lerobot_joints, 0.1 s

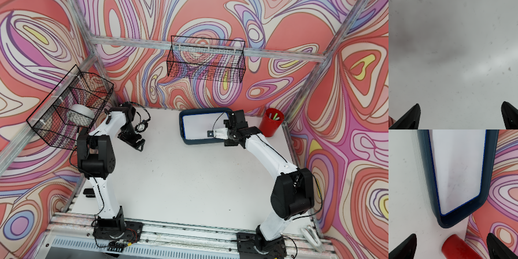R joints 22 100 83 -33 7 -80, 448 -148 180, 64 13 -75, 75 11 66, 81. L joints 4 116 95 -70 0 33, 381 333 84, -1 0 -100, -47 -88 0, 90. Camera -116 -9 881, 63 3 -78, 8 -100 3
{"right_j1.pos": 22.4, "right_j2.pos": 100.3, "right_j3.pos": 83.3, "right_j4.pos": -32.6, "right_j5.pos": 7.0, "right_j6.pos": -80.4, "right_grip.pos": 83, "left_j1.pos": 4.1, "left_j2.pos": 115.9, "left_j3.pos": 95.3, "left_j4.pos": -69.7, "left_j5.pos": -0.4, "left_j6.pos": 33.0, "left_grip.pos": 92}

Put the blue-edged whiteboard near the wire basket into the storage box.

{"right_j1.pos": 17.7, "right_j2.pos": 91.8, "right_j3.pos": 72.1, "right_j4.pos": -33.5, "right_j5.pos": 2.2, "right_j6.pos": -85.8, "right_grip.pos": 92, "left_j1.pos": 4.1, "left_j2.pos": 115.9, "left_j3.pos": 95.3, "left_j4.pos": -69.7, "left_j5.pos": -0.4, "left_j6.pos": 33.0, "left_grip.pos": 92}
